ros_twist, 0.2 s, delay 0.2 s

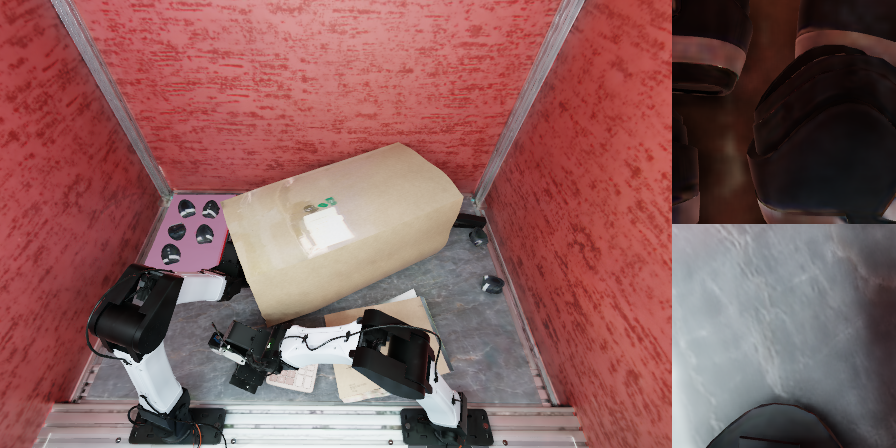R 132 168 22, 13 47 -88, 96 -27 0, 76. L 386 109 30, 48 -58 -66, -77 -64 0, 68. Camera -122 -45 878, 64 -1 -77, 0 -100 1

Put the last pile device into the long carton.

right_twist: {linear: {x: -0.002, y: -0.099, z: 0.144}, angular: {x: -0.17, y: -0.09, z: -0.04}}
right_gripper: {position: 0.078}
left_twist: {linear: {x: 0.000, y: 0.000, z: 0.000}, angular: {x: 0.00, y: 0.00, z: 0.00}}
left_gripper: {position: 0.069}
